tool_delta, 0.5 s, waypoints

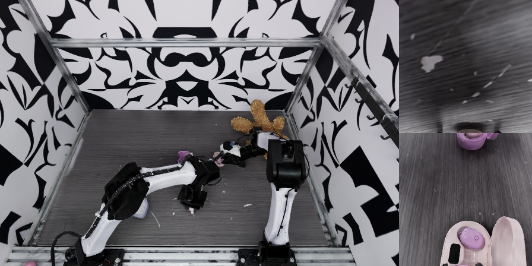R 119 851 513, -81 59 1, -1 -3 100, 19. L -27 874 299, -8 97 -24, 95 0 -31, 35. Camera 891, 1 78 62, 100 -1 0

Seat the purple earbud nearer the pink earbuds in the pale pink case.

R497504506498499495497 L500502500499500499501
